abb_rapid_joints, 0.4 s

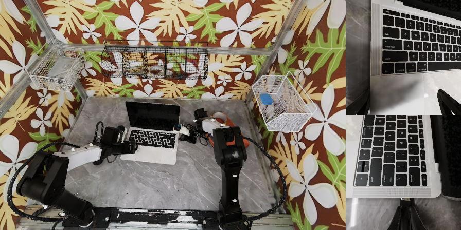R joints 11 126 84 -34 -37 -71, 417 -117 14, 7 61 -79, 100 -8 2, 12. L joints -15 92 42 -6 10 -20, 340 177 33, 46 -33 -83, -8 -94 33, 94. Camera -88 -75 888, 61 1 -79, 3 -100 0
T_ROB_R: MoveAbsJ [10.8,125.5,83.7,-34.3,-36.9,-70.6], vmax, fine, tool0;
T_ROB_R: g_MoveTo 12.5;
T_ROB_L: MoveAbsJ [-15.4,92.3,41.6,-5.8,10.4,-19.8], vmax, fine, tool0;
T_ROB_L: g_MoveTo 94.2;

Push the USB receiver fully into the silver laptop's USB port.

T_ROB_R: MoveAbsJ [10.5,125.3,83.9,-35.0,-37.2,-70.5], vmax, fine, tool0;
T_ROB_R: g_MoveTo 0.0;
T_ROB_L: MoveAbsJ [-15.1,92.4,41.6,-5.9,10.4,-19.0], vmax, fine, tool0;
T_ROB_L: g_MoveTo 93.9;
